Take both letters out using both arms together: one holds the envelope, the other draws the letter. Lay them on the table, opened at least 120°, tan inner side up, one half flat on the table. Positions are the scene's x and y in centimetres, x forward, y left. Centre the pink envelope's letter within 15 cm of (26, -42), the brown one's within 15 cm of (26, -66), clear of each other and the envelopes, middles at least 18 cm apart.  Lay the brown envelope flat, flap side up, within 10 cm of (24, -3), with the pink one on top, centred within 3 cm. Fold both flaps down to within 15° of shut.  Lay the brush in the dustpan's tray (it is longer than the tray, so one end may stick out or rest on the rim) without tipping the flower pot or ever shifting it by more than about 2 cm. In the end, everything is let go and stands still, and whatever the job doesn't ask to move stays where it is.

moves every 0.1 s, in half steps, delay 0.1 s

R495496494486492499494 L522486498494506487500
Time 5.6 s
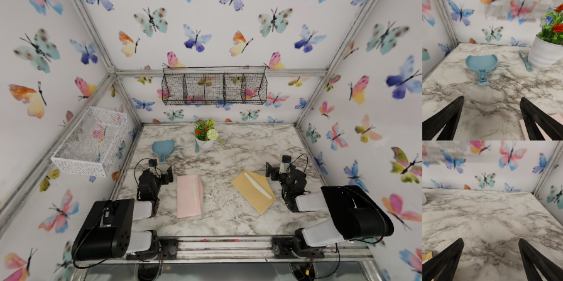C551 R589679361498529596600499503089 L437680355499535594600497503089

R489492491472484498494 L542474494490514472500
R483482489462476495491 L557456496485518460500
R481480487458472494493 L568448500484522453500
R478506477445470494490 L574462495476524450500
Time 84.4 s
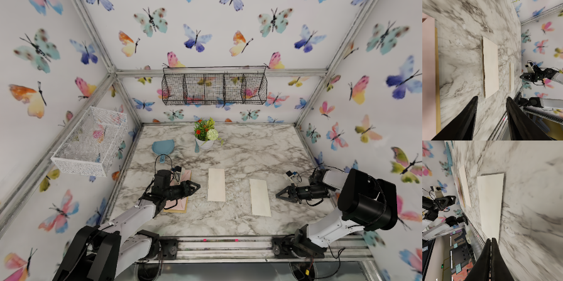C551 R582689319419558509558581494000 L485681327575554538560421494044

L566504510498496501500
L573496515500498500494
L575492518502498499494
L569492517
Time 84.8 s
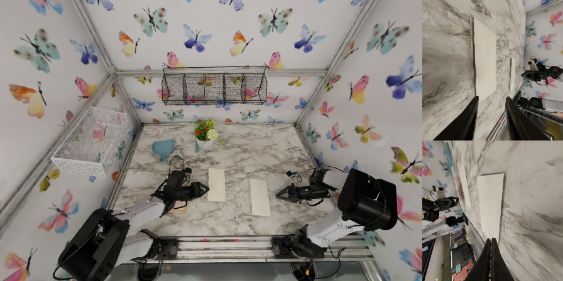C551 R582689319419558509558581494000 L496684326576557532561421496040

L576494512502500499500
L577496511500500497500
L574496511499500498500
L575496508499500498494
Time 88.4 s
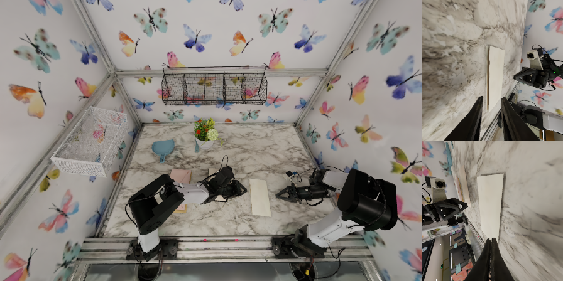C551 R582690319419558510558581494000 L542688325579560515561421495027

R487556506 L528542502
R488556510 L532532507505498493500
R489556515503500500500 L536524512506498492500
R493540514 L538522508503496495500
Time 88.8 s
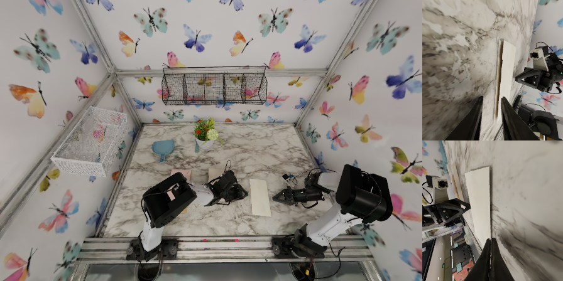C551 R580698319419558508558581493000 L546696324579560514561421496027

R496524511 L537524500
R502520506505498493500 L535524494
R504520505502496493500 L532524491497498505500
R504520502502496493500 L528520492498498507500
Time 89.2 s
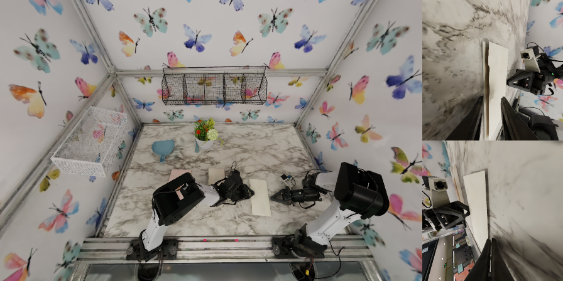C551 R579699320417555510555583492000 L554696325581556515557418494026

R504520502501496492500 L526518494496498508500
R506520500501496492500 L523512494496498508500
R506520500501496492500 L531506490497498505500
R504518499502496493500 L540504485
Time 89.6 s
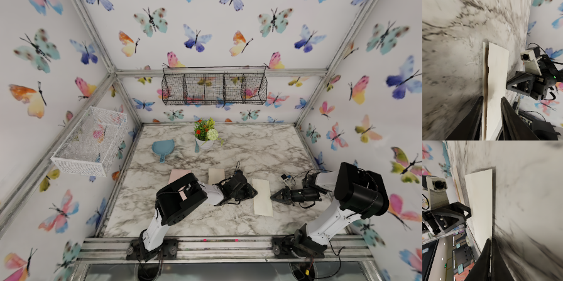C551 R579699320417555510554584492000 L558696325580557516559419495026

R504518499502496493500 L534504485498500507500
R506518498501496492500 L531506497499498511505
R506518498501496492500 L537510500500496516505
R506518498499496493500 L538516502501496520507
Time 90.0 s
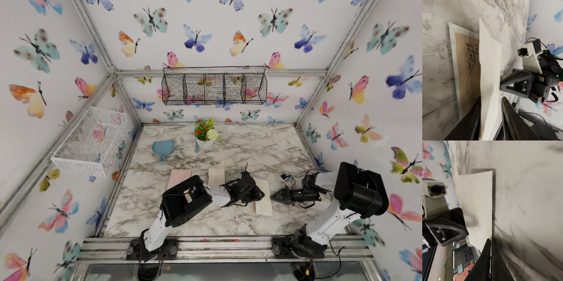C551 R578699320417555511554584493000 L566695323580559515560420494030

R506518498499496493500 L535524494499498524500
R506518498499496493500 L520526496499498524500
R506518498501496492500 L507526499499496524500
R506518498501496492500 L502506499501498510500
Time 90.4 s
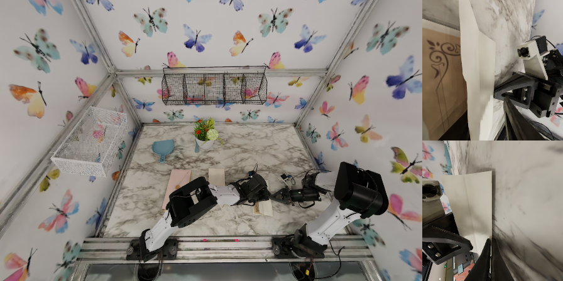C551 R578699321417554511554584492000 L572695322574565515567426494035

R506518498501496492500 L500490500501498502500
R506518498501496492500 L496476501501500492500
R506518498501496492500 L493462501501500486500
R506518498501496492500 L464458504500500484500
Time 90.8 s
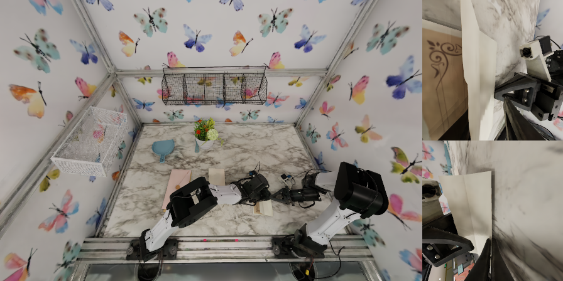C551 R578699321417554511554584492000 L572695322572567515569428495035

R505518496501496492500 L437456506501500483500
R505518496501496492500 L444456508500500484500
R505512496501496492500 L445456515503500482500
R506510495499494490500 L453454513505502481500
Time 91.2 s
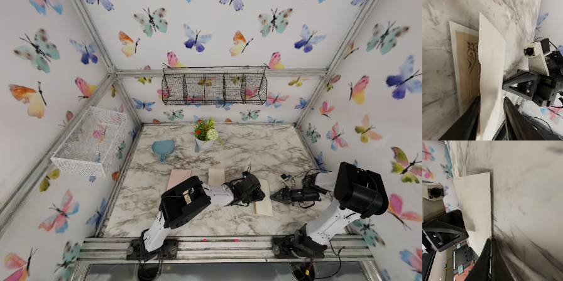C551 R578699321417554511553584492000 L564695322574566515567426497035

R507506496499494490500 L448458507504504483500
R507506496501494492500 L464456510507504484500
R507504496499494490500 L475458511508504485500
R507502496499494490500 L477466506508506488500
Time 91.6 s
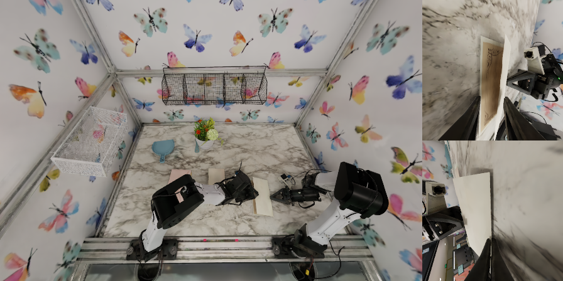C551 R578699321417554511553584492000 L556694323576564515564424499035

R507502496501494492500 L474472503508506491500
R507500496501494492500 L474472506506504492500
R507498496499494490500 L478470505508504491500
R507498496499494490500 L481470505508504491500
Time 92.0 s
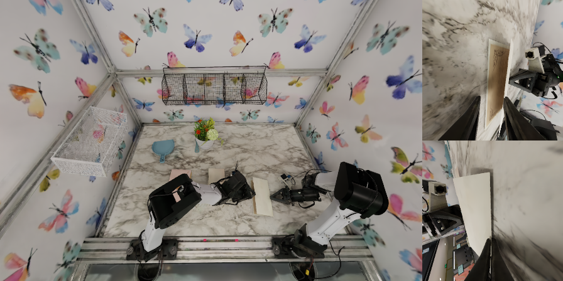C551 R578699321417554511553584492000 L552695324576564515565424499035

R507496496501494492500 L481472505508504491500
R507496496501496492500 L480472507508504494500
R507496496501496492500 L484470506509504492500
R507496496499496493500 L490468503508504491500
